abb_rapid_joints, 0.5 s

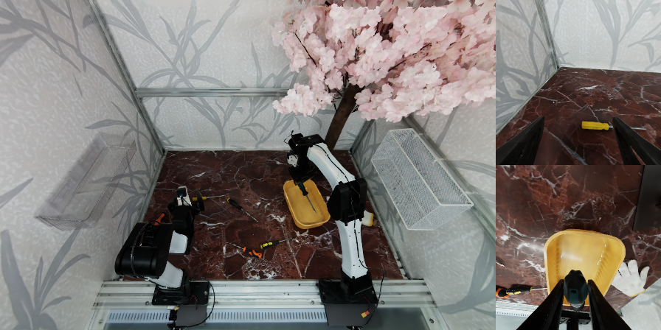R joints 18 132 129 -88 2 -2, 423 -178 132, -1 -4 -100, 33 -94 3, 32. L joints -3 89 11 65 -16 -1, 358 332 115, 95 22 -21, 22 -98 -4, 95. Camera -115 59 900, 64 0 -77, 0 -100 0
T_ROB_R: MoveAbsJ [17.7,132.4,129.0,-87.6,2.0,-1.6], vmax, fine, tool0;
T_ROB_R: g_MoveTo 31.5;
T_ROB_L: MoveAbsJ [-2.6,88.8,11.2,65.2,-16.0,-0.9], vmax, fine, tool0;
T_ROB_L: g_MoveTo 94.8;

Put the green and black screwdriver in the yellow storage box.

T_ROB_R: MoveAbsJ [17.3,134.2,117.6,-76.6,1.2,-1.9], vmax, fine, tool0;
T_ROB_R: g_MoveTo 0.0;
